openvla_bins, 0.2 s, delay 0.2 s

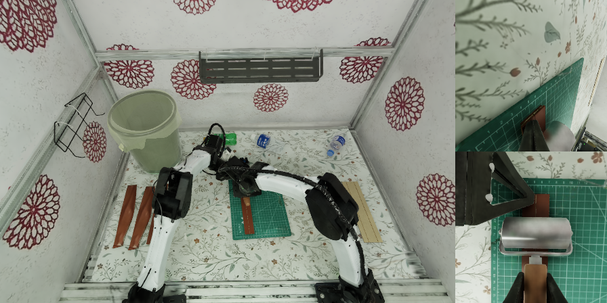R 70 158 944, -1 31 95, 100 -8 3, 23. L 49 108 1027, 72 42 54, 69 -43 -58, 0. Camera 878, -2 -64 -77

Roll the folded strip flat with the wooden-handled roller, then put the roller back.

128 128 128 127 128 128 0 128 128 128 128 128 128 0
